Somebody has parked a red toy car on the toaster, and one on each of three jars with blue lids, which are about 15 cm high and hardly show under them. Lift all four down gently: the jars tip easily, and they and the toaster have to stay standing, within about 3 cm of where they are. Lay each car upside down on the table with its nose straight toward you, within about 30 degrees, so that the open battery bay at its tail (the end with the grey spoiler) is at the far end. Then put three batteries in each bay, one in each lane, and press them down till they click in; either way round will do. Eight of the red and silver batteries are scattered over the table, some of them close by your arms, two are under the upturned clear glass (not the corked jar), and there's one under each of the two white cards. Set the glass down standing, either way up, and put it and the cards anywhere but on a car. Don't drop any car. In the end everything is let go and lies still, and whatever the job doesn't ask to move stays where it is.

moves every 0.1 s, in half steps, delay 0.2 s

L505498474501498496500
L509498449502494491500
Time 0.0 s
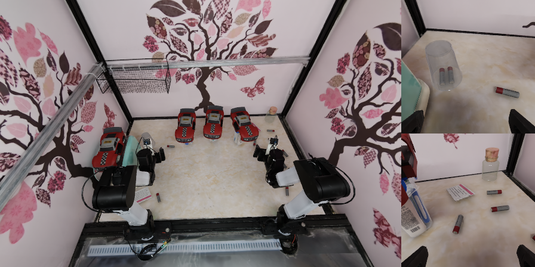C549 R586689387515528595598504483093 L425691386485539591599501516092

L533480437515490468500
L553458443529486444500
L572444465538482422492
L579436478545480406492
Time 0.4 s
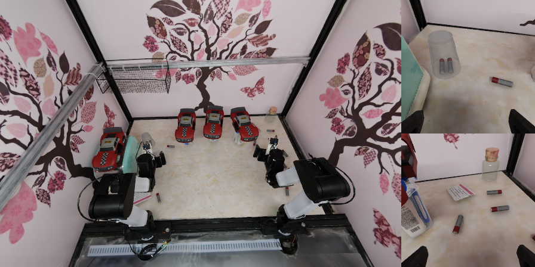C549 R586689387515528595598504483093 L428691378486539591598493518092

L583434487545480398491
L579436486543480392500
L575432487541482388495
L571434488538484387500
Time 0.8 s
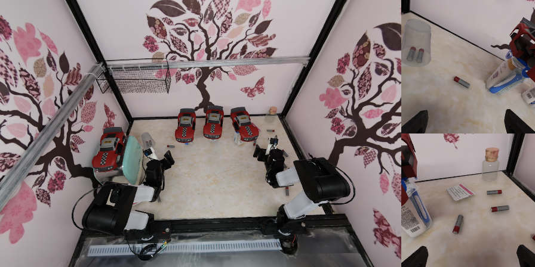C549 R586689387515528595598504483093 L444685374496527596586452517082

L569442487532488386500
L566446485528492387500
L563446490525494394500
L562448494523498401500
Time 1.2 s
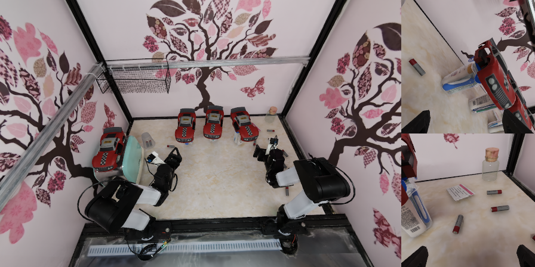C549 R586689387515528595598504483093 L459678371504512599550414509079

L553454519517498422500
L544460539516500441500
L523470548510498463500
L512482544508498480500
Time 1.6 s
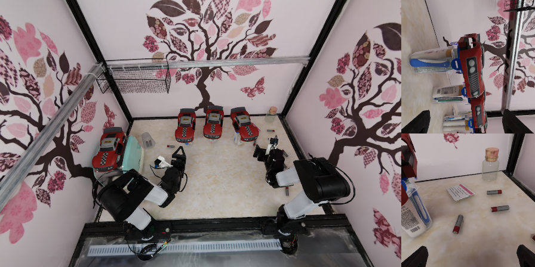C549 R586689387515528595598504483093 L470674371508503600511401502079

L502486526504498489500
L500490516503498495500
L502492508
L502494508
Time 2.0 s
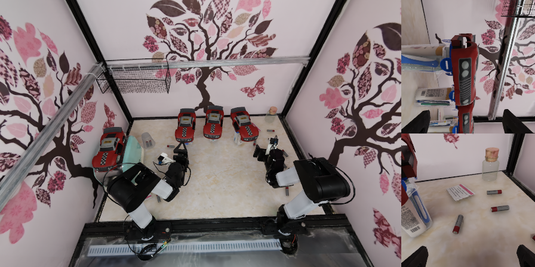C549 R586689387515528595598504483093 L472672376506499600500400499079

L502494508
L502494508
L501494506
L503498503
hold
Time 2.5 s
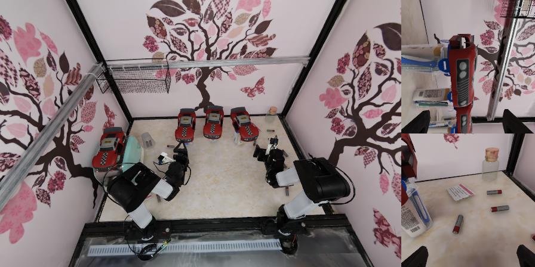C549 R586689387515528595598504483093 L472671377506498600500400498079

hold
hold
hold
hold
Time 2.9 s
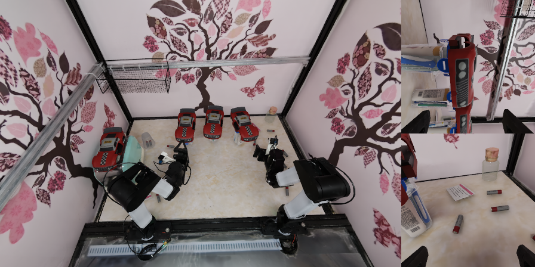C549 R586689387515528595598504483093 L472671377506498600499400498079

L500502518500502500500
L501504539500504500500
L501506557
L504506563
L508502562
L508502562
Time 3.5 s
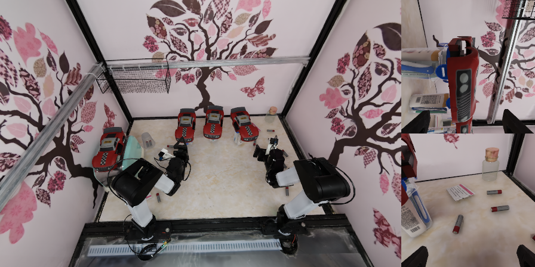C549 R586689387515528595598504483093 L471671384506498600499400498079

L506504556
L505508550495502503500
L504512536495500503500
L504512526495500503500
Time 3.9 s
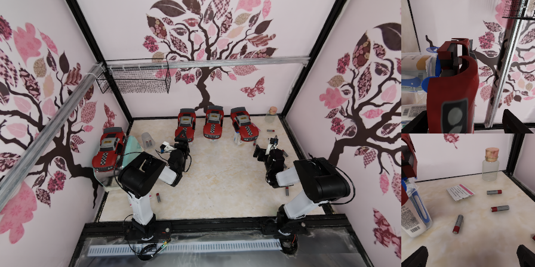C549 R586689387515528595598504483093 L472670394507495600498400495079

L501516514495500503500
L500514510495500503500
L499512506
L501510504
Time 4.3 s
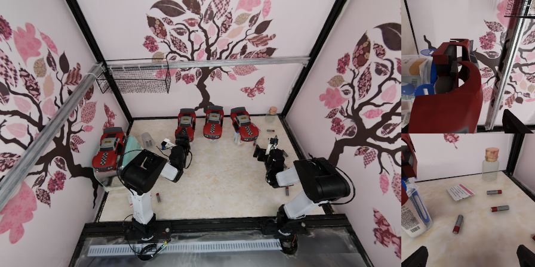C549 R586689387515528595598504483093 L472669399507495600498400496079

L498510502497500503460
L498512500495500503460
L498512500495500503460
L498506500498500500460
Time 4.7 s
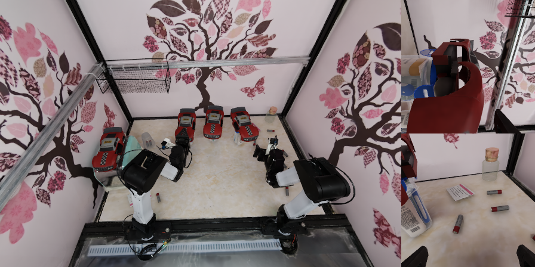C549 R586689387515528595598504483093 L472670399507496600498400496050

L498498500502500500465
L498498500502500500465
L500496500502500500465
L500490500498500500490
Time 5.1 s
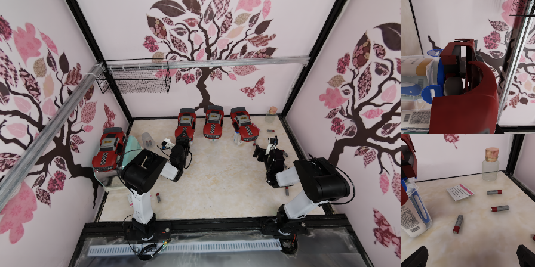C549 R586689387515528595598504483093 L472671399507498600499400498037

L500480500496498501490
L500464500
L500448498
L500440498502500500490
L500434498507500496490
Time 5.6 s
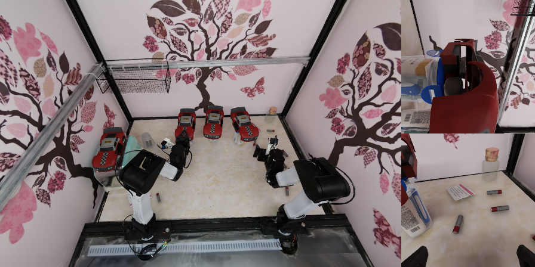C549 R586689387515528595598504483093 L472671399507501600500400501037

L500438500511500495490
L500440500513500493490
L500442500515500493490
L500442500515500493490
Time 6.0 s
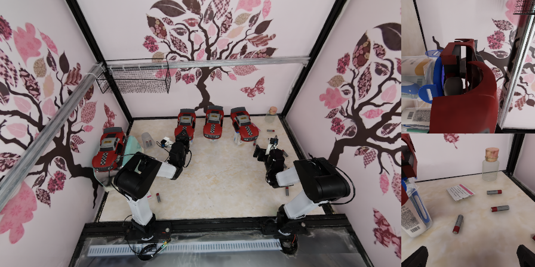C549 R586689387515528595598504483093 L472669399507505600502400505037

L500442500515500493490
L500442500515498493490
L500444500517498492490
L500448500515498493490
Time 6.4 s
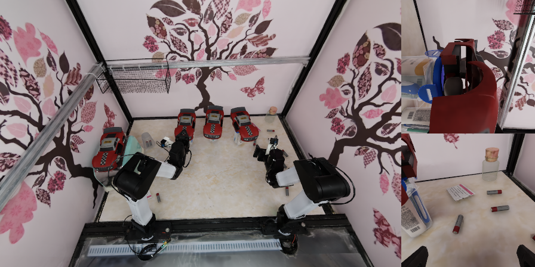C549 R586689387515528595598504483093 L472669399507505600502400505037

L500462500513500495490
L502476498509500496490
L500486500505500497490
L500494500
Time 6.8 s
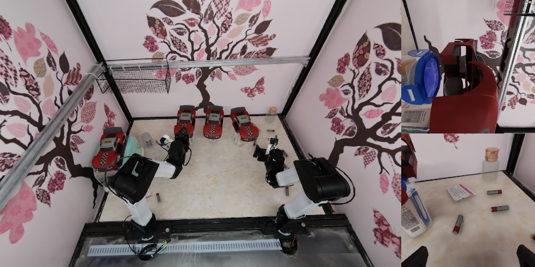C549 R586689387515528595598504483093 L472664399507500600500400500037

hold
hold
hold
hold
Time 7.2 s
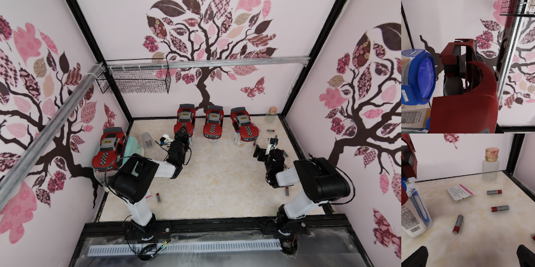C549 R586689387515528595598504483093 L472662399507498600499400498037

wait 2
L492494475502494526490
L485488452503490551490
L477484415502484582490
L476490391498482603490
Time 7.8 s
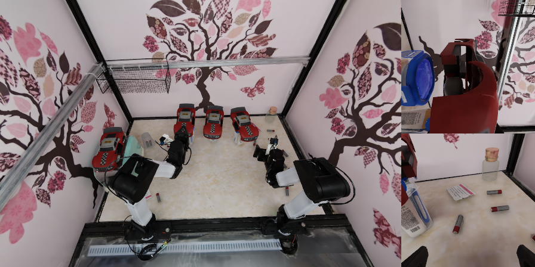C549 R586689387515528595598504483093 L472661398506497600503400497037

L479504388493482616490
L476520395487482624490
L476540409477480628490
L475554417470478632490
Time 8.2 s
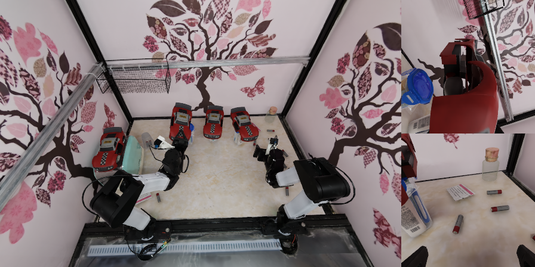C549 R586689387515528595598504483093 L469652382502491600541409491037

L477566425464478633490
L478574427460478634490
L474586428454482635490
L471592427453484636490
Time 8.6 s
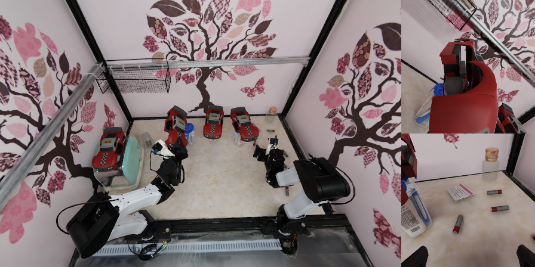C549 R586689387515528595598504483093 L467648368496493600580440498037

L474604438450490634490
L479616451448496635490
L484626467447500637490
L490626472447502637490
